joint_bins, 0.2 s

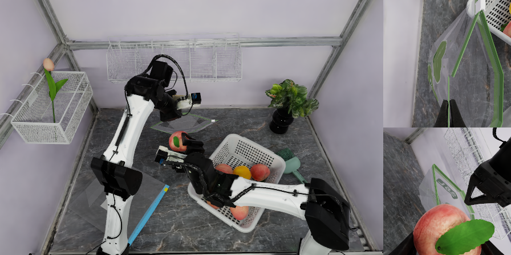R joints 62 101 69 19 38 -51, 333 95 252, 91 38 -17, 33 -42 85, 70. L joints -20 126 149 -82 12 65, 457 103 276, 39 -38 -84, -92 -11 -38, 1. Camera -113 62 872, 64 -1 -77, -1 -100 0

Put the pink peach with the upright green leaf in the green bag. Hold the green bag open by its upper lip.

128 128 128 128 128 128 159 128 129 132 126 128 128 0
